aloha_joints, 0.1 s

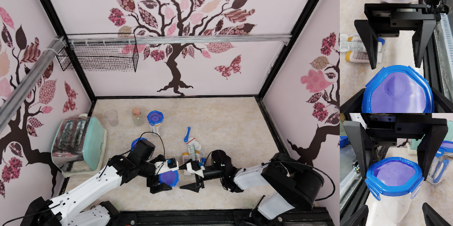R joints 43 90 18 53 -50 -15, 149 10 117, -8 97 -21, 100 8 -1, 77. L joints -40 63 39 -34 33 36, 144 66 140, 1 -70 -71, -100 -5 4, 91. Camera -124 55 875, 64 0 -77, -2 -100 -1
[-0.692, 1.097, 0.689, -0.592, 0.573, 0.627, 0.99, 0.751, 1.571, 0.309, 0.924, -0.878, -0.261, 0.84]

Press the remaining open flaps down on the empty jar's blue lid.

[-0.692, 1.082, 0.714, -0.599, 0.579, 0.622, 1.00, 0.795, 1.858, 0.301, 1.299, -0.828, -0.184, 1.00]
